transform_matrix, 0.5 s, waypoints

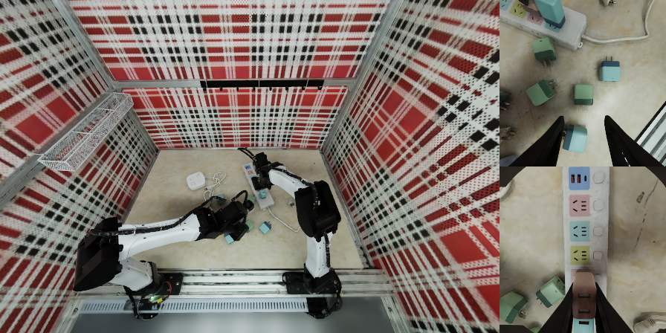R 418 -121 71, 34 12 -93, 33 -94 -1, 26. L 201 -30 91, 31 -38 -87, -74 -67 3, 58. Camera -53 -67 796, 64 0 -77, -1 -100 -1
right matrix: 0.882 0.327 0.339 0.418 0.303 -0.945 0.123 -0.121 0.361 -0.006 -0.933 0.071; gripper: 0.026
left matrix: 0.599 -0.737 0.311 0.201 -0.630 -0.674 -0.385 -0.030 0.494 0.034 -0.869 0.091; gripper: 0.058

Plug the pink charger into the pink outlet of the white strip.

right matrix: 0.884 0.336 0.326 0.416 0.316 -0.942 0.114 -0.122 0.345 0.002 -0.938 0.064; gripper: 0.000
left matrix: 0.597 -0.740 0.311 0.202 -0.633 -0.672 -0.384 -0.031 0.493 0.033 -0.869 0.089
